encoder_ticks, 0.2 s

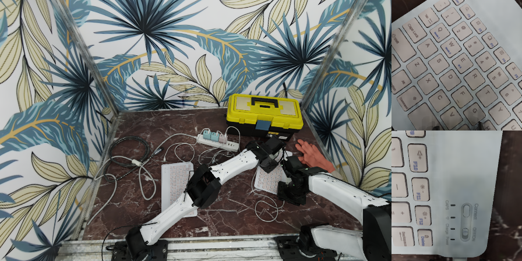R joints 9 71 31 -45 2 30, 173 -284 16, 5 -3 -100, -37 -93 0, 31. L joints -59 161 152 -46 -1 -1, 344 -255 21, 29 -46 -84, -85 -53 0, 30. Camera -91 76 832, 63 1 -78, -2 -100 -3
2149,2859,2396,1531,2069,2393,31,1380,3876,3775,1519,2034,2040,30

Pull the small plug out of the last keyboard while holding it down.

2149,2859,2396,1531,2069,2393,31,1380,3907,3839,1474,2036,2041,30
